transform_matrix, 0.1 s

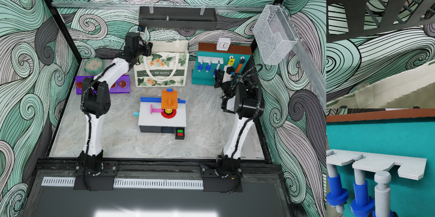R 519 -324 159, 93 35 10, 36 -93 -2, 16. L 625 84 257, 89 -31 -33, -33 -94 0, 62. Camera -194 -12 931, 51 0 -86, 1 -100 1
right matrix: -0.085 0.356 0.931 0.519 -0.054 -0.934 0.353 -0.324 0.995 -0.021 0.098 0.159; gripper: 0.016
left matrix: 0.307 -0.333 0.891 0.625 -0.112 -0.943 -0.314 0.084 0.945 -0.003 -0.327 0.257; gripper: 0.062

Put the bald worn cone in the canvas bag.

right matrix: -0.087 0.346 0.934 0.525 -0.052 -0.938 0.343 -0.326 0.995 -0.019 0.100 0.162; gripper: 0.000
left matrix: 0.328 -0.333 0.884 0.613 -0.117 -0.943 -0.311 0.089 0.937 -0.001 -0.348 0.265
